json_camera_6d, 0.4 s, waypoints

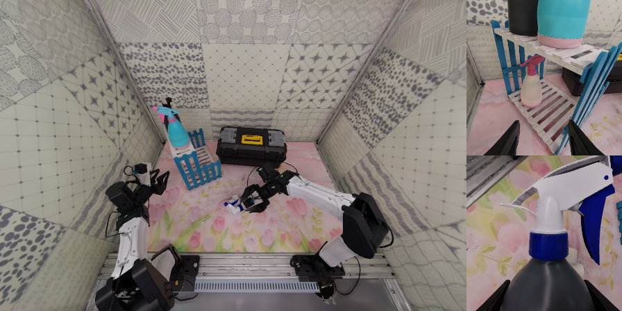R 66 226 701, -66 60 46, -51 -80 31, 72. L -319 78 668, 29 -62 73, 96 18 -23, 50. Camera 801, 0 -64 -77
{"right": {"position": [0.066, 0.226, 0.701], "rotation": [-0.557, 0.027, -0.830, -0.508, -0.802, 0.315], "gripper": 0.072}, "left": {"position": [-0.319, 0.078, 0.668], "rotation": [-0.011, -0.761, -0.649, 0.957, 0.180, -0.226], "gripper": 0.050}}

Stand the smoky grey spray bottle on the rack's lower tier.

{"right": {"position": [0.050, 0.193, 0.685], "rotation": [-0.456, -0.131, -0.880, -0.365, -0.875, 0.319], "gripper": 0.066}, "left": {"position": [-0.271, 0.080, 0.644], "rotation": [-0.081, -0.828, -0.555, 0.965, 0.073, -0.250], "gripper": 0.050}}
